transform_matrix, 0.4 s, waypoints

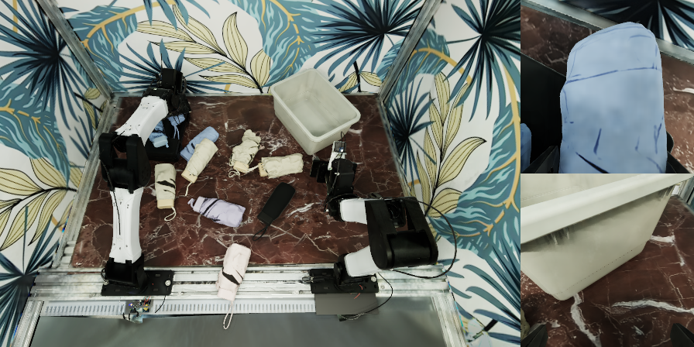R 377 -301 77, 89 -11 -44, -12 -99 2, 94. L 604 269 78, 55 25 -80, 40 -92 -2, 73. Camera -98 -43 881, 47 -2 -88, -1 -100 1
right matrix: 0.443 -0.115 0.889 0.377 -0.033 -0.993 -0.112 -0.301 0.896 0.020 -0.444 0.077; gripper: 0.094
left matrix: 0.734 0.399 0.549 0.604 0.309 -0.917 0.252 0.269 0.604 -0.015 -0.797 0.078; gripper: 0.073

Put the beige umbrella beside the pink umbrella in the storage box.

right matrix: 0.442 -0.116 0.890 0.377 -0.034 -0.993 -0.112 -0.301 0.896 0.020 -0.443 0.077
left matrix: 0.733 0.395 0.553 0.591 0.309 -0.919 0.247 0.264 0.606 -0.010 -0.796 0.139; gripper: 0.074
